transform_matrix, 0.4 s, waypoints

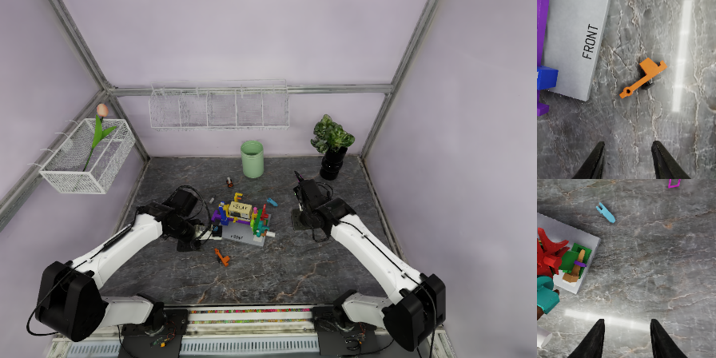R 272 -176 181, 46 12 -88, 14 -99 -6, 44. L 224 174 107, 7 -27 -96, -100 -2 -7, 40. Camera -117 -55 878, 63 -1 -77, -2 -100 0
right matrix: 0.879 0.141 0.456 0.272 0.095 -0.988 0.123 -0.176 0.468 -0.065 -0.881 0.181; gripper: 0.044
left matrix: 0.000 -0.998 0.068 0.224 -0.962 -0.018 -0.271 0.174 0.272 -0.065 -0.960 0.107; gripper: 0.040

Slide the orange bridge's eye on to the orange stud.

right matrix: 0.630 0.449 0.634 0.288 0.283 -0.892 0.351 -0.198 0.723 -0.041 -0.689 0.188; gripper: 0.043
left matrix: -0.285 -0.957 0.059 0.212 -0.958 0.283 -0.043 0.156 0.024 -0.069 -0.997 0.091; gripper: 0.041
